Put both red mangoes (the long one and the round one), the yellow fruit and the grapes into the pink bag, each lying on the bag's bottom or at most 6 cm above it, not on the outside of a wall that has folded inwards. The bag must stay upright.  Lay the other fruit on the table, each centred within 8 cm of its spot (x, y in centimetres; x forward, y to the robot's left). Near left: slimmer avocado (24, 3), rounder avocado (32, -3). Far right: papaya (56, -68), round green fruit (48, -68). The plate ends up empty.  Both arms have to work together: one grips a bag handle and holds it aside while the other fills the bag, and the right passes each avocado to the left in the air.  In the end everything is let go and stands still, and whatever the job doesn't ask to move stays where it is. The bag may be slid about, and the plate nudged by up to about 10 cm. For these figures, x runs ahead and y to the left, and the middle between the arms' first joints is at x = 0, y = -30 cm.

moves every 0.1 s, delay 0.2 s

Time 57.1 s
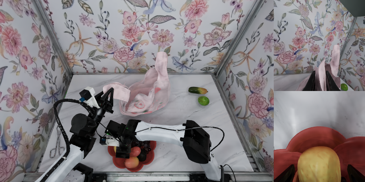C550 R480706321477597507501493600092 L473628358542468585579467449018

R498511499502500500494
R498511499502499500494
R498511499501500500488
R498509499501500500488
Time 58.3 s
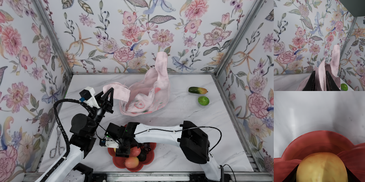C550 R479709320476597508500492600069 L472628358542468585579467449018

R500500500500500500494
R500500500500500500504
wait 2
R504488500
R508476499
R514456498
R519435498
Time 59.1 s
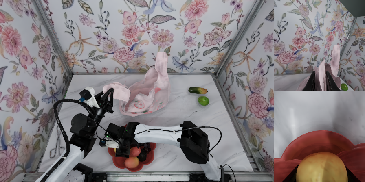C550 R479710320476597508500492600069 L473628358542468585579467449018

R523416503503498502500
R519429504503498503500
R524432506505497501500
R534438513509494498500
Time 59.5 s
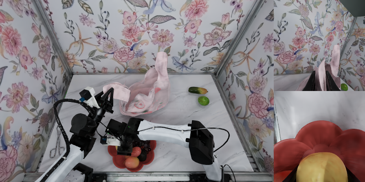C550 R482693319475596509499491600069 L473628358542468585579467449017

R541433521514491497500
R546423527518489498500
R535437521514491500500
R535438520515490499500
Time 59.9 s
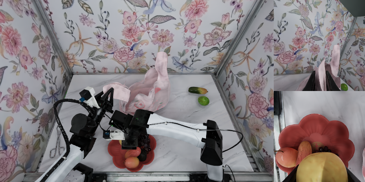C550 R491678324477596516493482598069 L472628358542468585579467449018

R538441521516489497500
R543434525518488497500
R546427532520488499500
R536443523516491500500
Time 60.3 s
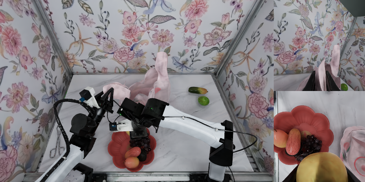C550 R498663330476593527484468593069 L472628358542468585579467449017

R535447524516492499500
R531455532515494499500
R529454543516495501500
R525459550515499503500
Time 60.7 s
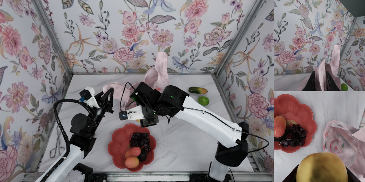C550 R506648339472588539478454586069 L472628358542468585579467449017

R518468547513500503500
R509475540511500504500
R503481541510500504500
R502482544509501505500
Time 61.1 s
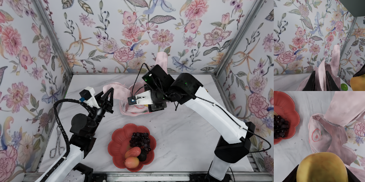C550 R513638354471581550481444580069 L472628358542468585579467449017

R501481543509502507500
R499483544509502507500
R496487543508501507500
R494489535507499507500
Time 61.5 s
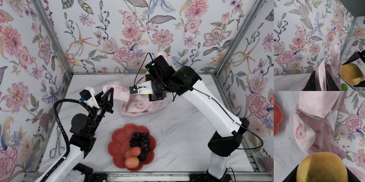C550 R515637367472578556485439578069 L472628358542468585579467449017

R490497534506498506500
R487503533505498505500
R486512530502498504500
R488520526498499502500
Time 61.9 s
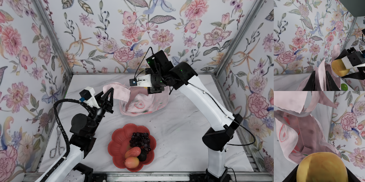C550 R513639378471575559488435575069 L472628358542468585579467449017

R494523514494501501500
R498523504492502500500
R504522492487505500500
R509526484483509500500
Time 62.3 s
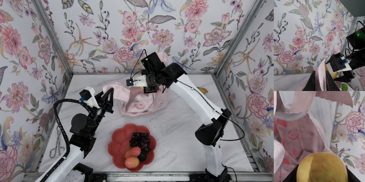C550 R510650384473579555487440579069 L472628358542468585579467449017

R513531477479513500500
R516532473477515500500
R517535471478517501500
R517538470479518501500
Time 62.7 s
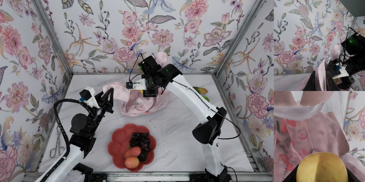C550 R512658379479587544495454589069 L473628358542469585579467449017

R517546481483518502500 L500497499
R514549497488518503500 L500495498
R507553516492515506500 L500495498
R502552532495514510500 L502495497501502499490
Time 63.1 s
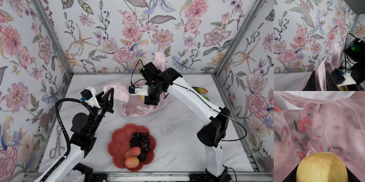C550 R516668369481594529509472596069 L472630360540471587581468451018

R497542537497512514500 L503496497
R489531532499508516500 L502498498
R484528528499505515500
R485530524498503512500
